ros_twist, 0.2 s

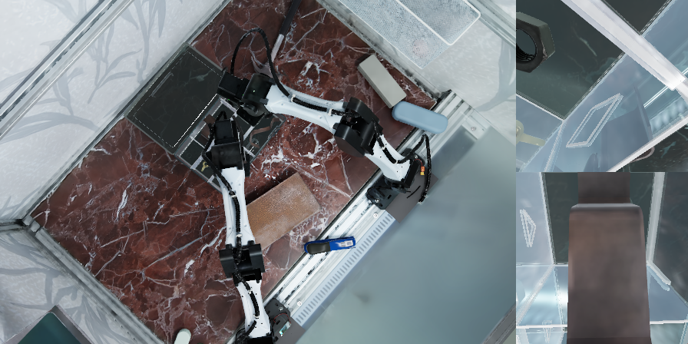R 452 -167 42, 8 -1 -100, 7 -100 1, 16. L 384 7 34, -1 7 -100, -74 -67 -4, 3. Camera 265 17 1157, 5 -5 -100, -74 -67 0

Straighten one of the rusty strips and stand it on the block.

right_twist: {linear: {x: 0.001, y: -0.002, z: 0.000}, angular: {x: -0.03, y: 0.03, z: 0.04}}
right_gripper: {position: 0.031}
left_twist: {linear: {x: 0.000, y: 0.000, z: 0.000}, angular: {x: 0.00, y: 0.00, z: 0.00}}
left_gripper: {position: 0.000}
